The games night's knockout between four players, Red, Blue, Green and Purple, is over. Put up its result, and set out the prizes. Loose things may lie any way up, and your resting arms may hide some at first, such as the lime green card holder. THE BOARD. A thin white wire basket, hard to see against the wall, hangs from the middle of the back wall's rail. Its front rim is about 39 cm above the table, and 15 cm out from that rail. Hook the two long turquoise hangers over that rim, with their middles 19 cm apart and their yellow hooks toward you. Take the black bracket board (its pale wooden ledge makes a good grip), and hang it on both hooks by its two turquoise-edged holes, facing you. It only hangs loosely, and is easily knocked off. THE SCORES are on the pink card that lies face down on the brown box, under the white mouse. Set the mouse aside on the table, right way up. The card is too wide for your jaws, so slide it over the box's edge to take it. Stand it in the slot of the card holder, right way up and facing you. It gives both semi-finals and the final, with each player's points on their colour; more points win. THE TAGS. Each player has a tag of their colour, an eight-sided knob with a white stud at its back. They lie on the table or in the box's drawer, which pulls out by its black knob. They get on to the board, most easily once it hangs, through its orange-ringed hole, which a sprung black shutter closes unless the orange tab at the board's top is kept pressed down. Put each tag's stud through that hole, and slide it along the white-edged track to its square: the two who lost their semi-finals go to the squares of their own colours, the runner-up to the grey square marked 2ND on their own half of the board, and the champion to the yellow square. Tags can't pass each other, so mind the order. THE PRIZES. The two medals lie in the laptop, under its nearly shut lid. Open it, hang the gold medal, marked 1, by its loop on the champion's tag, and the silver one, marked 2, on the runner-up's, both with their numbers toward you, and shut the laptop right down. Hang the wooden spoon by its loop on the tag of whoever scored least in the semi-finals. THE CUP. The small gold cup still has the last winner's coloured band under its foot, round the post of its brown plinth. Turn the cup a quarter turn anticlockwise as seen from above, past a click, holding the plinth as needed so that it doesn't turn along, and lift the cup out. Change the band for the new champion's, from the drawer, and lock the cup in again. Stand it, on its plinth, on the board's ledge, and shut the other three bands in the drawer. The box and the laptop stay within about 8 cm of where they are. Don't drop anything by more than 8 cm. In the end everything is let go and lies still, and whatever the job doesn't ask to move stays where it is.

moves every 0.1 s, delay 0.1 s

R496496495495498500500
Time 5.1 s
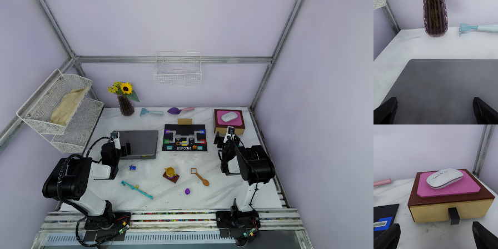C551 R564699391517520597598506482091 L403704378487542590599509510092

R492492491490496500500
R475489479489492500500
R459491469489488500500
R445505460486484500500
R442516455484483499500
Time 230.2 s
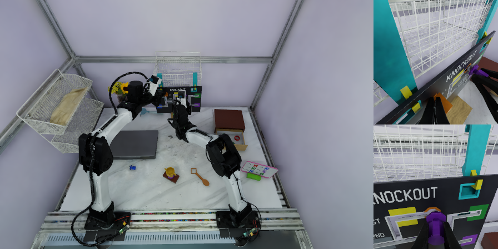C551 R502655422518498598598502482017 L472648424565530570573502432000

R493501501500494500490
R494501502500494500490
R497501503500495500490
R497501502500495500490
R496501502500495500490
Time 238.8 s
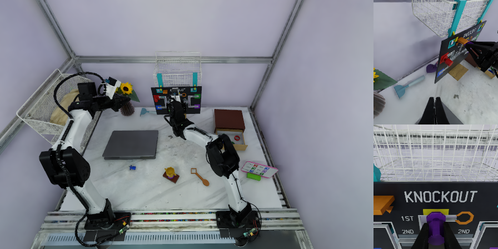C551 R491655424503505600600499497017 L428642405567541562572486432000

R490503497 L499445491520502503500
R492503498 L499445491520502503500
R493502498 L498448492520501503500
R493501498 L498457495517501502500
R493501498 L499473499511501501500
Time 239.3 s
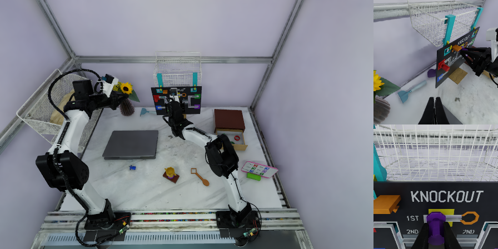C551 R489655424502506600600500498017 L428631401567534566571497429000

R494502498 L499490504505500501500
R494502498 L499504506
R494502498 L499509506
R495501498 L499510505
R496501499 L499510505
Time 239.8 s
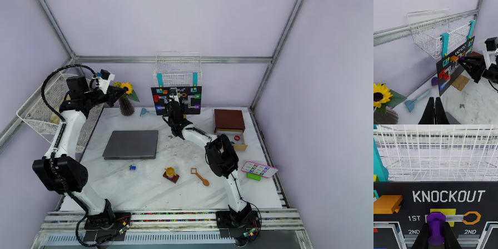C551 R488655423502507600600500498017 L428626401568530567570502429000

R498502499 L499510504
R498502500 L499508504
L499506502
L499504501
L500502500
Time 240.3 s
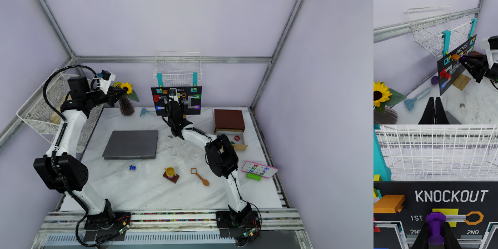C551 R488655423501507600600501499017 L428628402567531567570501429000

L500502500
L500502500
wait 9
R498501500
R495501500
R494502500
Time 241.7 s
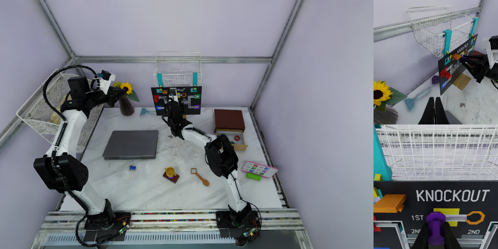C551 R487655423501507600600501499017 L427628402567531567571501429000

R495501499
R498501499
R500499499
R501498500
R501498500
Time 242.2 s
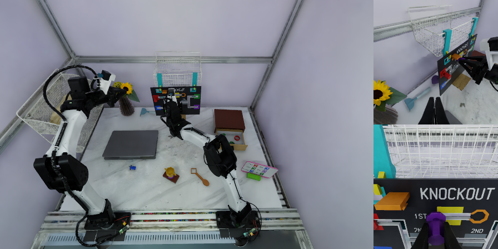C551 R486656423500507600600500500017 L427628402567531567571501429000

R501498500
R501498500
R501498500
R501498500
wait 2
R499503499498502500490
R498507499495503500490
R499512499495503500490
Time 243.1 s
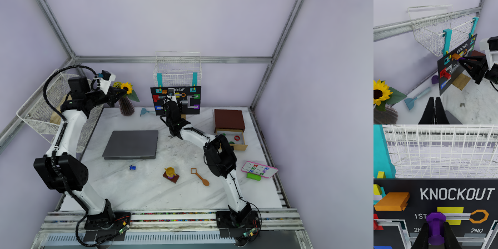C551 R485656423502509600600500498017 L427628402567531567571501429000

R501518499496502500490
R504523499497501499490
R505527499497501499490
R506530499497500499490
R506528499
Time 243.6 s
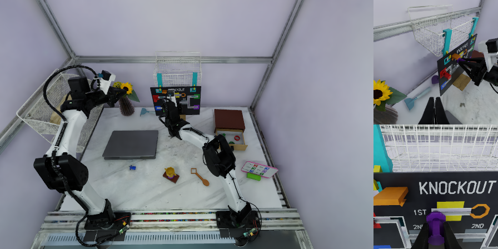C551 R486659422504511599600500496017 L427628402567531567571501429000

R506523500
R506520501
R506518501
R507519501
R507519502
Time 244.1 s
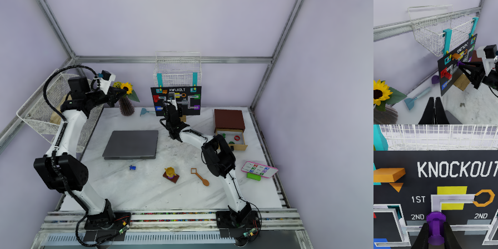C551 R486663422504511599600500496017 L427628402567531567571501429000

R507517502
R506514502
R506514502502500500490
R506515501505500500490
R506514501504500500490
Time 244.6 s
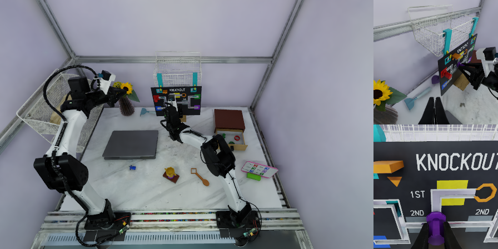C551 R486665422504510599600501496017 L427628402567531567571501429000

R506512502
R506507502
R507505501
R506505501
R505504501
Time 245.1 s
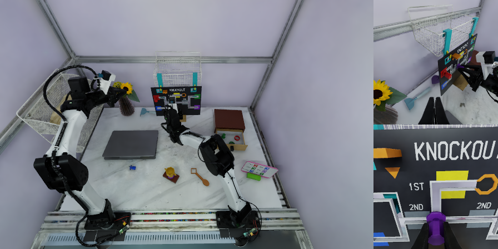C551 R486668422503507600600501497017 L427628402567531567571501429000

R504502501
R504501501
R503500501
R502500500
hold
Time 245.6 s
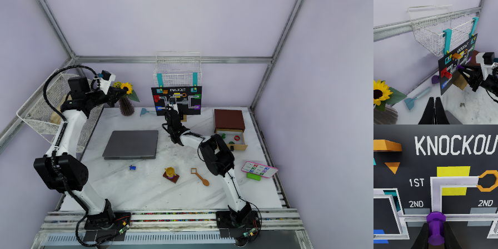C551 R487668422502507600600501497017 L427628402567531567571501429000

hold
R505498500500502499490
R508496500
R512496500500503499490
R516496500
R519496500
R522496500
R523496500499503499490
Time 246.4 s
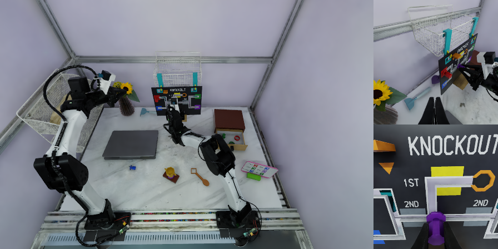C551 R489668422503506600600501497017 L427628402567531567571501429000

R521496499
R516496499
R514496498
R513496498
R515496498
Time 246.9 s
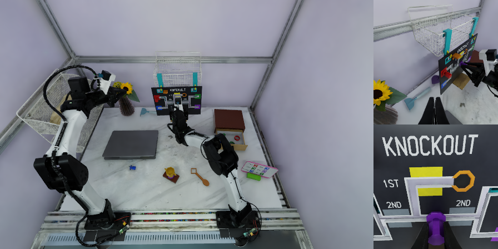C551 R494668422504505600600501496017 L427628402567531567571501429000

R513496499498502499490
R511496499498502499490
R508498499
R506500498
R506500498
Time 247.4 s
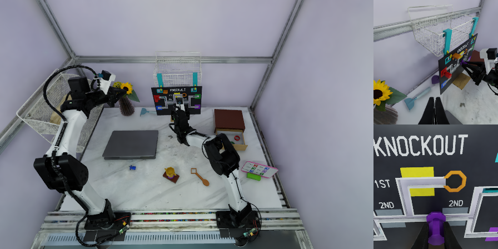C551 R496668423504505600600501496017 L427628402567531567571501429000

R506500498
R506500498
R506500498
R506500498
R506500498498502499490
R506500498498502499490
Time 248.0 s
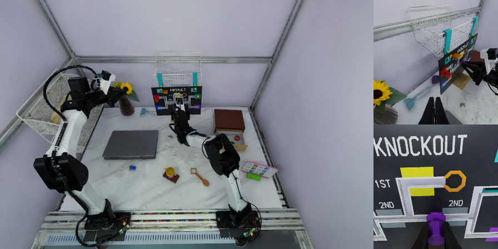C551 R496668422504505600600501496017 L427628402567531567571501429000

R505500499
R505500500
R504501500
R502500500
hold
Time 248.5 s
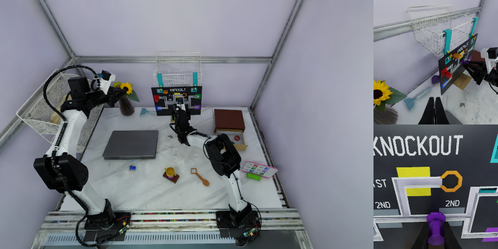C551 R498668422505507600600500495017 L427628402567531567571501429000

hold
R505499500
R509497500
R513497501
R514497501
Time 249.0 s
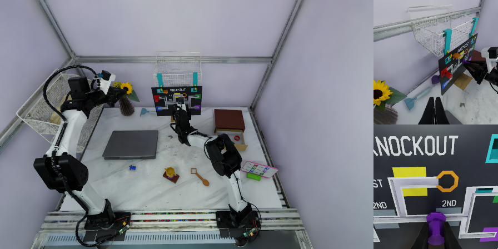C551 R499668422506507600600500494017 L427628402567531567571501429000

R513497501
R511498501
R510498501
R510498502
R509499502
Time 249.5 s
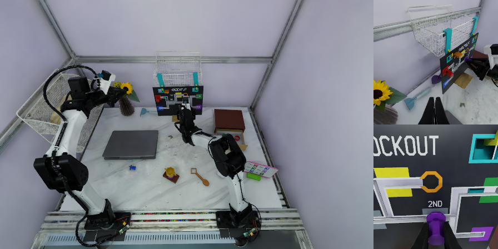C551 R505667422507508599600500493017 L427628402567531567571501429000

R508499501
R506498501
R505497500501498500490
R503496501
R499492501503498501490
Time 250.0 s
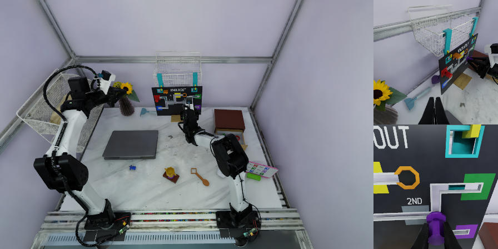C551 R510669422508509599600499492017 L427628402567531567571501429000

R498492500503498501490
R497493500503498502490
R497494500503498502490
R497494500503498502490
R497493501503498501490
R497493501503498501490
R497493501503498501490
R497493501503498502490
R498493501503498502490
R498493501503499501490
R498493500503499501490
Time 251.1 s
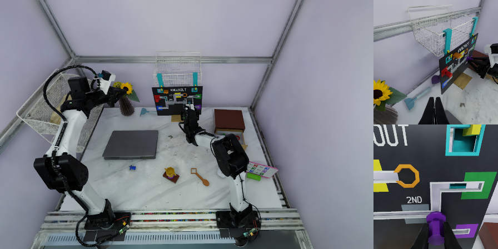C551 R510669422507509599600499493017 L427628402567531567571501429000

R498493500503499501490
R498494500
R499496500
R499498500
hold
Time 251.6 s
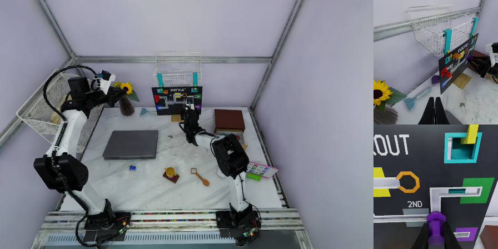C551 R510668422506507600600500494017 L427628402567531567571501429000

hold
R501504500496499500490
R503507500493498500490
R504512500493499500490
R504515499494500500490
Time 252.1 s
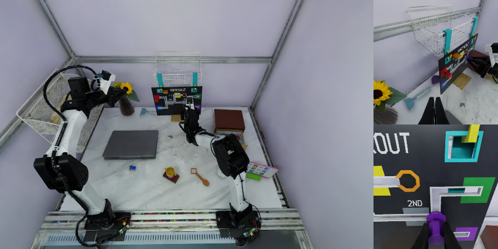C551 R510668422505508600600499495017 L427628402567531567571501429000

R503518498496500501490
R502521498496500500490
R502519499497501501490
R501517500
R501519501
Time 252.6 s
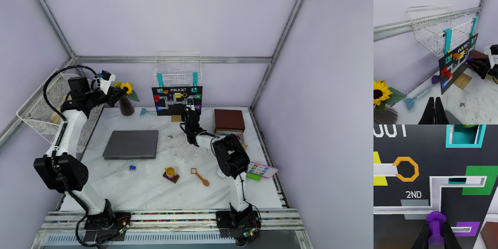C551 R510671422504510599600499496017 L427628402567531567571501429000

R500521501
R500522501497501500490
R500522501497501500490
R500522501496501500490
R500523501499501500490
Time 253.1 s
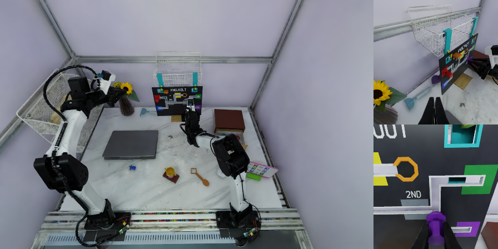C551 R510671421504509600600500496017 L427628402567531567571501429000

R500525501502501499490
R500524502
R500523502
R500522501497501498490
R500522501496501498490
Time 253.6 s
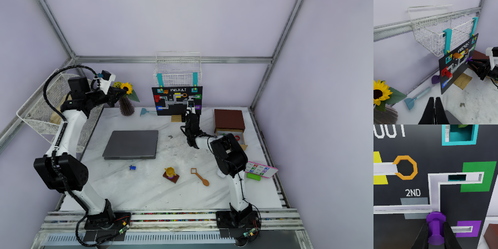C551 R510672422504503600600502496017 L427628403567531567571501429000

R500522501496501498490
R500522501496501498490
R500522501495501498490
R500521501495501497490
R501521500494501497490
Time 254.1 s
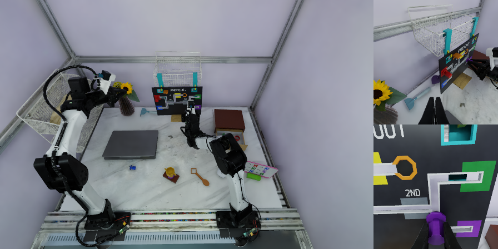C551 R510672422504501600600503496017 L427628403567531567571501429000

R501520500494501497490
R501520500494501497490
R501516500492501497490
R501512500490501497490
R500509500489501497490
R501504500488501497490
